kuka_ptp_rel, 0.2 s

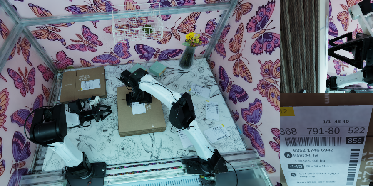R joints 45 139 135 -87 0 40, 326 21 102, -4 0 -100, 8 -100 0, 94. L joints 12 106 31 24 85 -40, 299 192 97, 25 -96 -7, 2 -6 100, 49. Camera -82 12 876, 53 0 -85, -4 -100 -3

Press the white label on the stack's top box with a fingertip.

R: PTP_REL {A1 -0.04, A2 -0.63, A3 -1.05, A4 0.56, A5 -0.37, A6 0.00}
R: GRIP(94.8)
L: GRIP(47.9)
